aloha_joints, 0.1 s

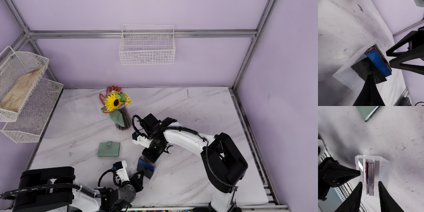R joints 42 101 73 -52 -20 -11, 224 -22 88, -13 36 -93, 80 -52 -31, 32. L joints -78 98 18 44 -42 -81, 172 12 47, 77 -46 -44, 3 -66 75, 0. Camera -115 -65 882, 63 -1 -78, -2 -100 0
[-1.354, 1.706, 0.318, 0.768, -0.732, -1.415, 0.00, 0.728, 1.771, 1.271, -0.902, -0.345, -0.197, 0.33]

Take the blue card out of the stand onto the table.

[-1.358, 1.709, 0.307, 0.756, -0.723, -1.421, 0.00, 0.724, 1.777, 1.278, -0.912, -0.348, -0.196, 0.34]
